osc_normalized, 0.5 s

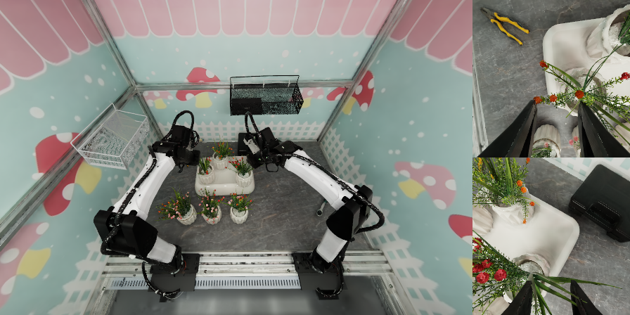R 398 -33 232, 52 33 -79, 56 -83 2, 39. L 395 250 232, 52 -2 -85, -9 -100 -3, 39. Camera -56 44 796, 63 0 -77, -1 -100 0

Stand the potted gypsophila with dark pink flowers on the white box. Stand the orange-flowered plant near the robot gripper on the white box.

[-0.137, -0.298, 0.228, -0.001, 0.018, -0.084, 0.13, -0.728, 0.370, 0.014, -0.014, 0.003, 0.491, 0.13]
